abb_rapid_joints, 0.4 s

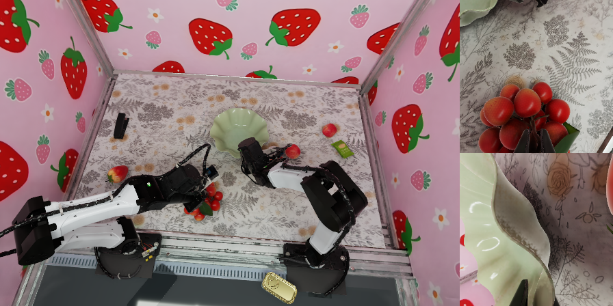R joints 41 100 46 9 17 106, 348 -64 54, 69 22 -69, -65 -22 -73, 15. L joints -58 63 37 -30 -3 -3, 158 71 110, 35 -46 -82, -80 -60 0, 11. Camera -137 -30 959, 47 3 -88, 7 -100 1
T_ROB_R: MoveAbsJ [41.4,100.1,45.7,8.6,17.1,105.5], vmax, fine, tool0;
T_ROB_R: g_MoveTo 15.1;
T_ROB_L: MoveAbsJ [-57.6,62.8,37.1,-29.6,-2.8,-3.0], vmax, fine, tool0;
T_ROB_L: g_MoveTo 11.0;

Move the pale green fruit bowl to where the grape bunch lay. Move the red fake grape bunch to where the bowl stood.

T_ROB_R: MoveAbsJ [41.1,100.1,46.1,8.6,16.3,105.5], vmax, fine, tool0;
T_ROB_R: g_MoveTo 0.0;
T_ROB_L: MoveAbsJ [-56.6,62.0,38.8,-31.7,-2.0,-2.0], vmax, fine, tool0;
T_ROB_L: g_MoveTo 0.0;
